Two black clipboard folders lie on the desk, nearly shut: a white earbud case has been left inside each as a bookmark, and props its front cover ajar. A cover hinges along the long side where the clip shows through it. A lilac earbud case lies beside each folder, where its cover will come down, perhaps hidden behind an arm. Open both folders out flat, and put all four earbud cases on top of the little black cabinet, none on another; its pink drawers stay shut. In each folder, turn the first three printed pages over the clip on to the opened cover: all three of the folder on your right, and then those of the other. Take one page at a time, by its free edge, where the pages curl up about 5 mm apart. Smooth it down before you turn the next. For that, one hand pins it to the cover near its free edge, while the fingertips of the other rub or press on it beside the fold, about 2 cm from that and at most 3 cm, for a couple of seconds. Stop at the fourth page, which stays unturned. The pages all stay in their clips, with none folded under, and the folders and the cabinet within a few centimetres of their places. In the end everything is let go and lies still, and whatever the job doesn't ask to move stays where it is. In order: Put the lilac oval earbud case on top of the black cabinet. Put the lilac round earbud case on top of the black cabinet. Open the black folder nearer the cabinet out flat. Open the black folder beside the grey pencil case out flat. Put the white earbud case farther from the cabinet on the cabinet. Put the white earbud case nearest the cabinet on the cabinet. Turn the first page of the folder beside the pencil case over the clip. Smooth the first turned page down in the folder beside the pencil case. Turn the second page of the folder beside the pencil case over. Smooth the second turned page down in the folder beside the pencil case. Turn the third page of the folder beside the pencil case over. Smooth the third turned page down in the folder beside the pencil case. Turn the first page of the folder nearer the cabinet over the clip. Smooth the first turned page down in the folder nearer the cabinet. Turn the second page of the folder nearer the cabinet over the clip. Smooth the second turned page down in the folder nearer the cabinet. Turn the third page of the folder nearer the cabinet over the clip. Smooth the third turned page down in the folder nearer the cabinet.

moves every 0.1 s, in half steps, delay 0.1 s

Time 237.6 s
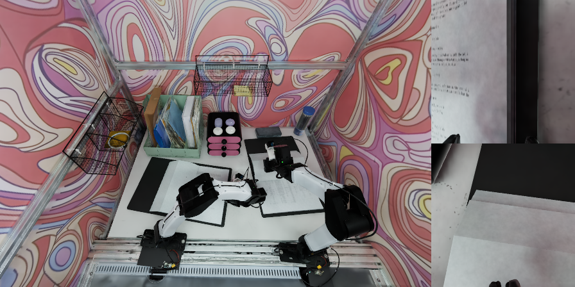C550 R562697385484571569597500522001 L503717346456577546581556483043

R499494504 L494488509507500505500
L494488509507500505500
L494488509505500503500
R500504498 L495490505
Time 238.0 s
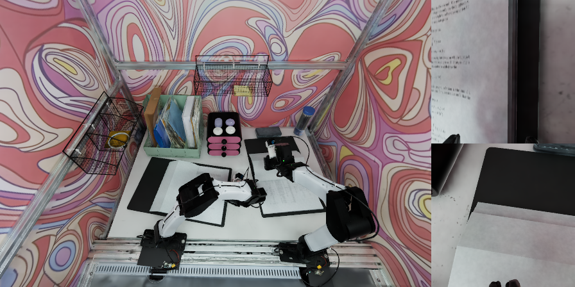C550 R562695386484569570597500523001 L503716346456576548581557484043

R500504498 L494492503
R502506498 L496494501
R502506498 L498494500
R502506498 L500496500
